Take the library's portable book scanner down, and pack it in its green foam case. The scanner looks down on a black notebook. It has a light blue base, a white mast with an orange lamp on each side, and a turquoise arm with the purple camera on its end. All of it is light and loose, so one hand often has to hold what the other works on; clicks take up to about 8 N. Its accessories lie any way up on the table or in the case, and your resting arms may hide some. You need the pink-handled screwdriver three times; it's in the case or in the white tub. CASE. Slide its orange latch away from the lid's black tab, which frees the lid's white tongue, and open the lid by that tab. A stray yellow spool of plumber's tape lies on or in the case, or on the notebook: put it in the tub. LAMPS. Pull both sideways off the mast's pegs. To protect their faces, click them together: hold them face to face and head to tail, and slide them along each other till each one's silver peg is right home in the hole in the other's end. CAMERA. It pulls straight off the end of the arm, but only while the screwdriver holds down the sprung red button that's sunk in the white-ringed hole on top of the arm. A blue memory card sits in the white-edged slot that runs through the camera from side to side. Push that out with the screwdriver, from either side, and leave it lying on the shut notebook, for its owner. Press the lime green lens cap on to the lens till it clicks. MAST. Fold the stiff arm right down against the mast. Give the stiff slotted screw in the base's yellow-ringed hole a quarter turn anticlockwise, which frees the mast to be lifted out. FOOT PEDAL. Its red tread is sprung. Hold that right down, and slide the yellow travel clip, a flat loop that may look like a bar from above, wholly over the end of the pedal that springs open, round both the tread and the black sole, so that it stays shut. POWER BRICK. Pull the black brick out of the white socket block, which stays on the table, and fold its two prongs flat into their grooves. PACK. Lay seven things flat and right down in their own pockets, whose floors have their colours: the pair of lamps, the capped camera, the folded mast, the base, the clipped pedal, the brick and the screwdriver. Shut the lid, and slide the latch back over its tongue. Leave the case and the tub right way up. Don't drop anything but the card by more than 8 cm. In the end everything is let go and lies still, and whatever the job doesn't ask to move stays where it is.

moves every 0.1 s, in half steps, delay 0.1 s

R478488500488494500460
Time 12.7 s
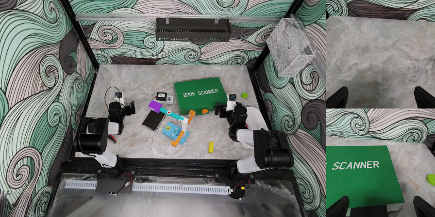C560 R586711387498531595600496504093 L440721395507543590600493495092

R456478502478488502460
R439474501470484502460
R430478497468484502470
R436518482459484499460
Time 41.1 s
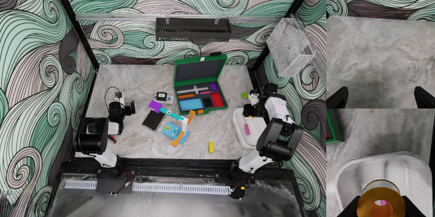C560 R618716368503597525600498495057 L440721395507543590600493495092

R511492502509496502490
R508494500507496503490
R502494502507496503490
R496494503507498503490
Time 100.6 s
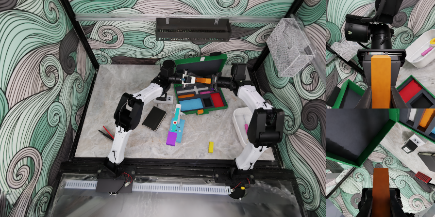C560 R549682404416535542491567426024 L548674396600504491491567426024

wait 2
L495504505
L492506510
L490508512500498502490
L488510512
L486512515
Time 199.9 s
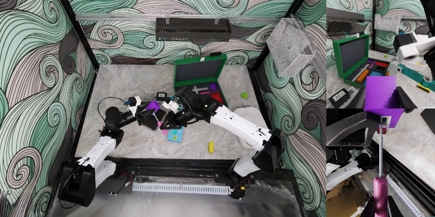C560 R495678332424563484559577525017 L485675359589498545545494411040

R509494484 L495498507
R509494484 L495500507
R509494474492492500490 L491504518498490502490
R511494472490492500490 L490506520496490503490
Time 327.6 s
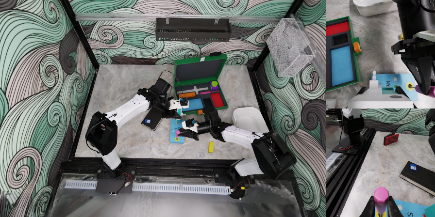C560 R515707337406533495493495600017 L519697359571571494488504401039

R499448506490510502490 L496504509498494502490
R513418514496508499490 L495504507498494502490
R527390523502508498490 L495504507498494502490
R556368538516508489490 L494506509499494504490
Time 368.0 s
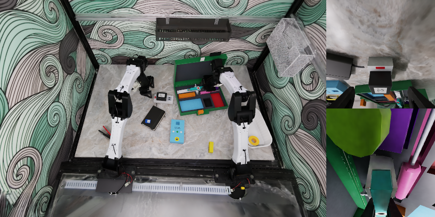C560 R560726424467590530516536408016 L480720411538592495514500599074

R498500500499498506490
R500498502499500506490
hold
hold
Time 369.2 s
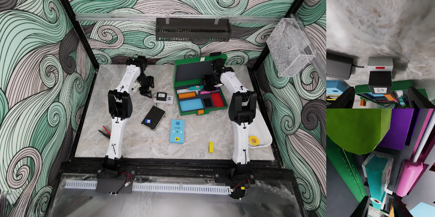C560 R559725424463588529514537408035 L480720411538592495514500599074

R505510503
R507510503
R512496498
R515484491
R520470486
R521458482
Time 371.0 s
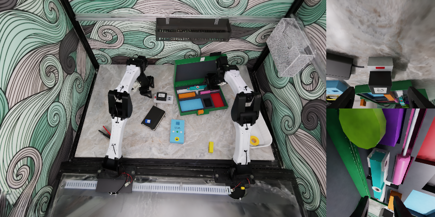C560 R563719422463588529514537408035 L480720411538592495514500599074

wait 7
R507492474498498498500
R512480447
R512480443498496498500
R489470441501484494511
R470472447502472491511
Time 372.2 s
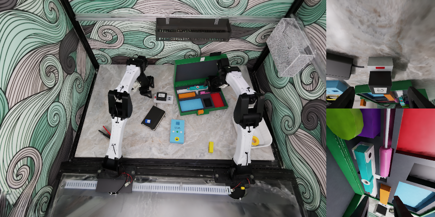C560 R563716415463589527516535408037 L480720411538592495514500599074

R462488440498470488506
R450498426493462487516
R442500419491458483516
R455502431491464485508
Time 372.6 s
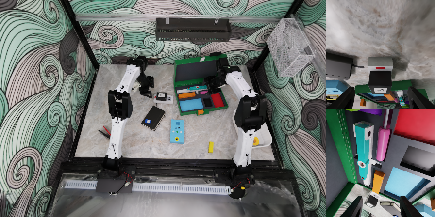C560 R558712408464590524530536412057 L480720411538592495514500599074

R458502428491464485500
R459504422491462483500
R467506431491468485500
R460506426493464483517
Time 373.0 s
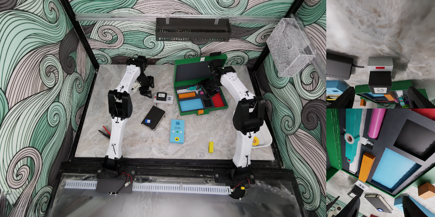C560 R551710399466593516548532418061 L480720411538592495514500599074

R457506423493460483517
R467510433491468485509
R462510428491464483500
R461514424491462483500
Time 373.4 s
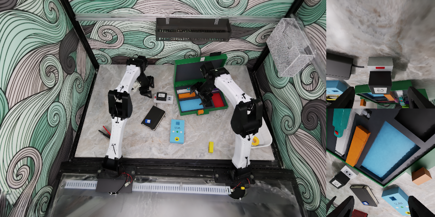C560 R543709390470595509563527428077 L480720411538592495514500599074

R471514432493468483500
R466514427493466483515
R466516425493462483515
R474516436493468485508
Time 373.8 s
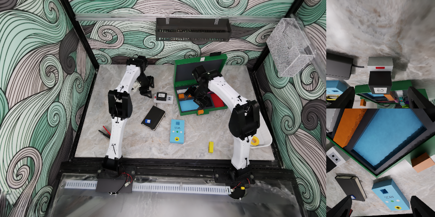C560 R537709382475597503577522440088 L480720411538592495514500599074

R468520429493466483500
R466522425492464481500
R474520436493468483500
R469522431493466483500
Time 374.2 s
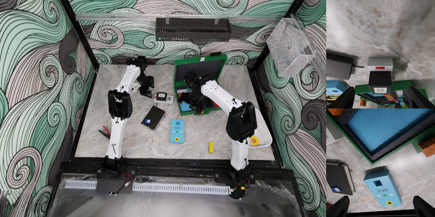C560 R529711372481598498587516454092 L480720411538592495514500599074

R470526428492464481500
R478526437492470481500
R473532434492468481500
R478538437490470481500
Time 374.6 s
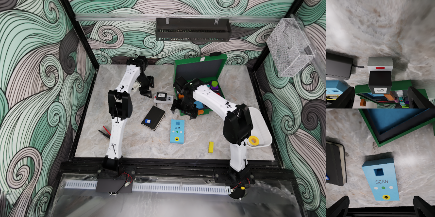C560 R522712364486599495595512470092 L480720411538592495514500599074

R480542439490470479500
R491540451490478481500
R501550463491484483500
R509560472489490484500
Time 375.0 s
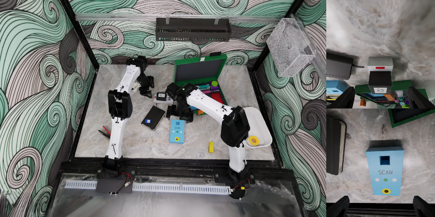C560 R517712357491599494598508483092 L480720411538592495514500599074

R509564474489492484500
R504560477491492485500
R500558478492492487500
R500554480492492489500
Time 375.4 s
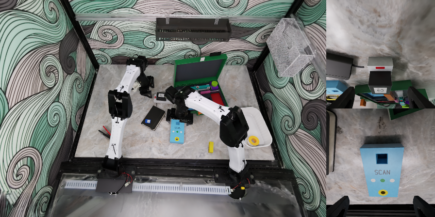C560 R517716355494600492599505486092 L480720411538592495514500599074

R501554482492494489500
R503554481492494489500
R503552481492494489500
R505548481492496489500
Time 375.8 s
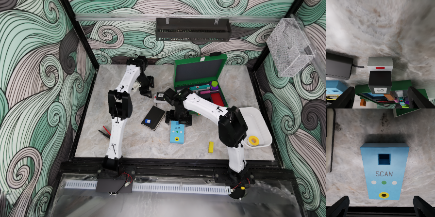C560 R516719354495600492599504488092 L480720411538592495514500599074

R507542484494496489500
R507540484494496489500
R509538484492498489500
R509536484492498489500
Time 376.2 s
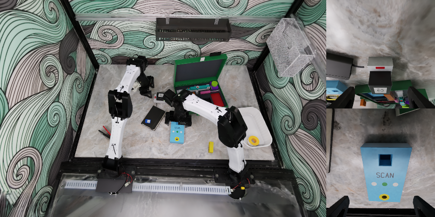C560 R516720354495600492599504489092 L480720411538592495514500599074

R509536484492498489500
R508532486492498489500
R506520491495498493500
R504506497
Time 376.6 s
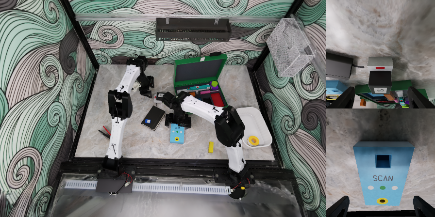C560 R516724352499599489600500490092 L480720411538592495514500599074

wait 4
R502510498
R502520498
R502528498
R498528500
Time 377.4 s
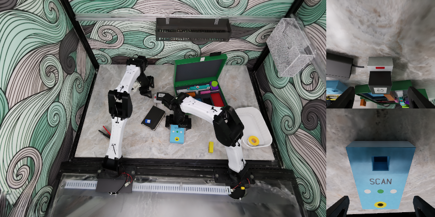C560 R517727351500599488600498490092 L480720411538592495514500599074

R494524503
R493518503
R493518503
R494520503
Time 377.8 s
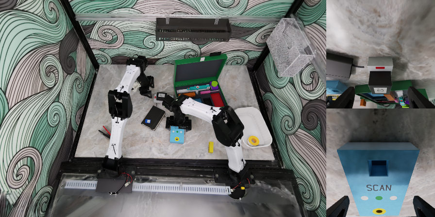C560 R517729351500599489600499490092 L480720411538592495514500599074

R496524501
R496524501
R496520501
R496514501
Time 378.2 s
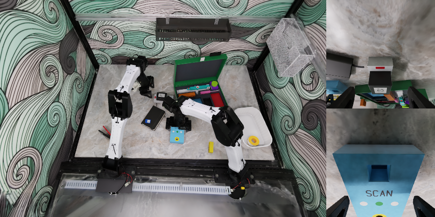C560 R518732351500599489600499490092 L480720411538592495514500599074

R496510501
R496508501
R496508501
R498508498
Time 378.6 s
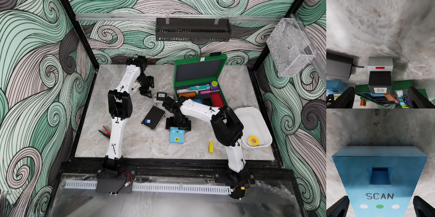C560 R517732351499599489600500491092 L480720411538592495514500599074

R498506498
hold
hold
hold
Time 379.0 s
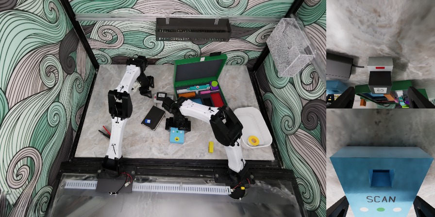C560 R517733351499599489600500491092 L480720411538592495514500599074

hold
R500500500500502500474
R500500500500502500474
R500500500500502500486
R500500500500502500489
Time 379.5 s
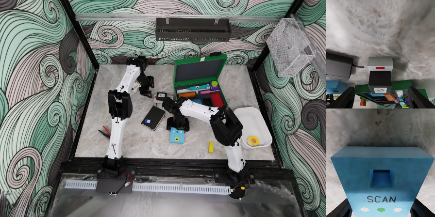C560 R517733351499599489600500491078 L480720411538592495514500599074

R500500500500502500488
R500500500500502500488
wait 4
R502472500
R502446500
R508418509500506500490
R512392520501512504490
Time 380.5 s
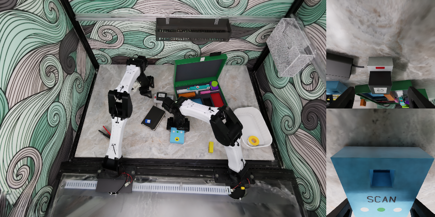C560 R517732351501599488599498489078 L480720411538592495514500599074

R520394539503526507490
R532406549503538507490
R540418553502548510490
R537422554502550512490
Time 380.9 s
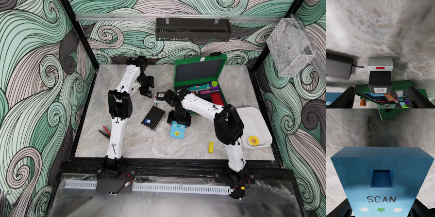C560 R519723357499599489597498476078 L480720411538592495514500599074

R530426553505550513490
R524430554505548515490
R522436555505550515490
R523440557505550515490
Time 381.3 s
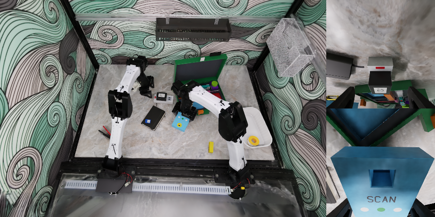C560 R526718366495599491587500451078 L480720411538592495514500599074

R523450559505550513490
R523458559505550513490
R523468559503550514490
R524474561503552514490
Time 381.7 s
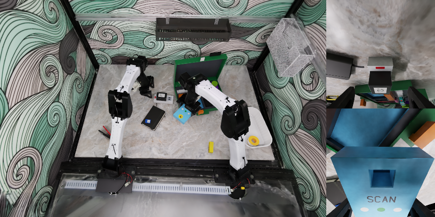C560 R531714375490599496572504430078 L480720411538592495514500599074

R522476565505552515490
R521476567507552515490
R519480570509550515490
R518482574511550516490
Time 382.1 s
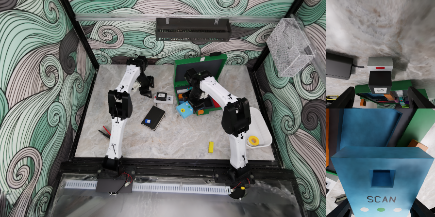C560 R536716382488599497550503413078 L480720411538592495514500599074

R516486574511548516490
R515488570511546514490
R509484561511536514490
R501488549512524512490
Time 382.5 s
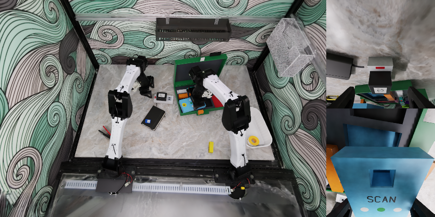C560 R541719390486599501527505404078 L480720411538592495514500599074

R497488537512514512490
R493490530512508510490
R496496523510504510490
R497498519508502509490
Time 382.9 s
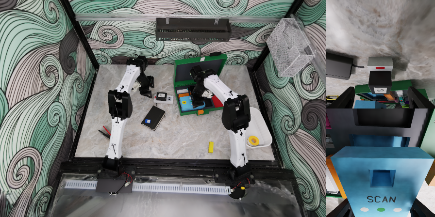C560 R541721394485599505518507402078 L480720411538592495514500599074

R499498518508502509490
R498496523508502509490
R500496520508502509490
R499490518508500509490
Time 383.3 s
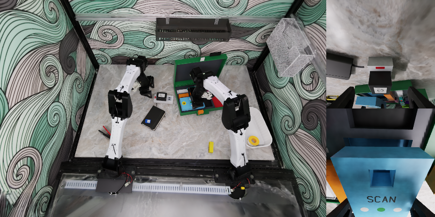C560 R541724394485599505517508402078 L480720411538592495514500599074

R499486516508500509490
R497480517507500507490
R497478517508500509490
R497478517507498507490
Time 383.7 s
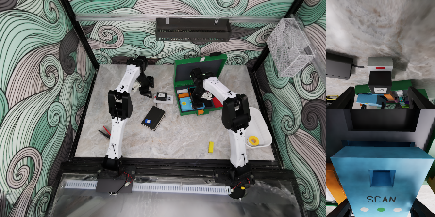C560 R542725394484599505516508402078 L480720411538592495514500599074

R497478517507498507490
R497478515507498507490
R496480513507498505490
R496480511507498505490
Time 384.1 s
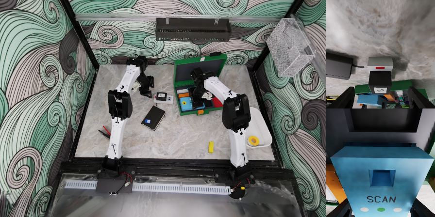C560 R542725395483598506515508401078 L480720411538592495514500599074

R496480509505496503490
R495484507505496503490
R499486504
R502496498
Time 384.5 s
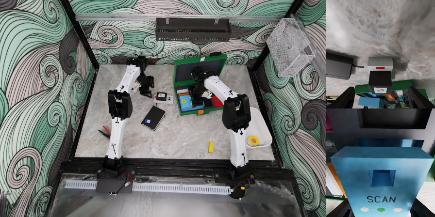C560 R541723397481598508516511402078 L480720411538592495514500599074

R503496495
R503498495
R501498496
R501498496
R501498496
R501498496
R501498496
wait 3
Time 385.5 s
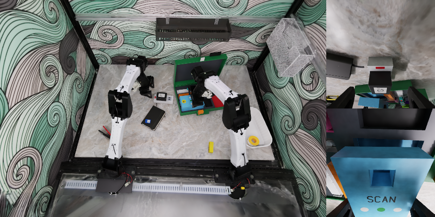C560 R541723396481598507516511402078 L480720411538592495514500599074

hold
hold
hold
hold
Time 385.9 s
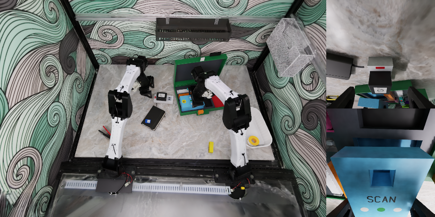C560 R541723396481598508516511402078 L480720411538592495514500599074

hold
R494502501
R490502500502498500490
R490508500
R494512503
R495514505
R495516507
R493512507
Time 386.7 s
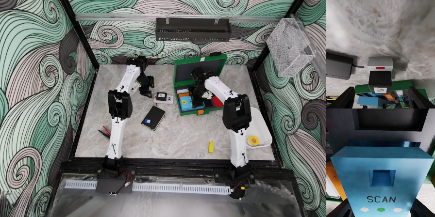C560 R541724396481598507516510402078 L480720411538592495514500599074

R493508507
R494504509
R494504509
R495504507
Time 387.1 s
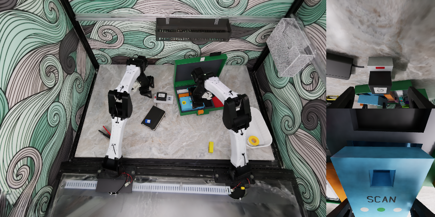C560 R541725396481598507516510402078 L480720411538592495514500599074

R495504507
R495504505
R496504503
R496504501
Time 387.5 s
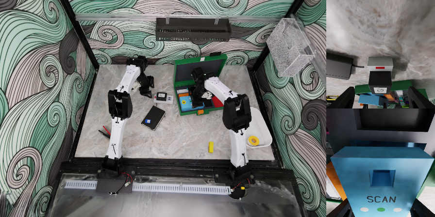C560 R541725396481598508516512402078 L480720411538592495514500599074

R498504500
R498504498
R498504498
R498504500
hold
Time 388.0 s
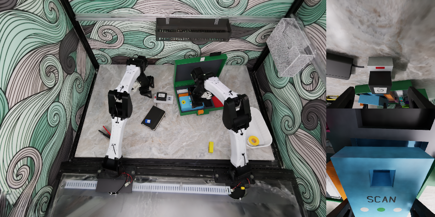C560 R541725396480598509516512402078 L480720411538592495514500599074

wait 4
R510504498
R517504495498502500490
R522504490
R528504485
R526498485
R526488489
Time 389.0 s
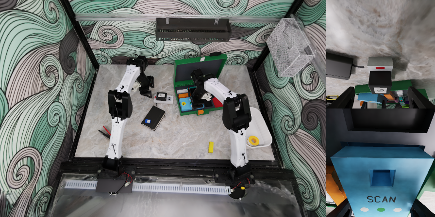C560 R541728395480598507516511402078 L480720411538592495514500599074

R522488488
R520490488
R514492489
R510496486
